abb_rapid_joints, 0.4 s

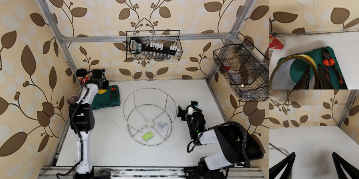R joints 3 86 13 60 11 4, 359 -314 116, 96 -13 -23, -14 -99 -4, 93. L joints -6 139 125 -35 2 3, 625 237 126, 65 -11 -75, -17 -98 -1, 16. Camera -107 42 879, 66 -3 -75, -9 -100 -4
T_ROB_R: MoveAbsJ [3.2,86.3,12.6,60.3,11.0,4.2], vmax, fine, tool0;
T_ROB_R: g_MoveTo 93.0;
T_ROB_L: MoveAbsJ [-6.0,138.5,124.7,-35.3,2.1,3.2], vmax, fine, tool0;
T_ROB_L: g_MoveTo 16.0;

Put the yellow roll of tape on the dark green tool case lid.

T_ROB_L: MoveAbsJ [-5.6,141.1,124.3,-35.6,2.0,3.1], vmax, fine, tool0;
T_ROB_L: g_MoveTo 0.5;
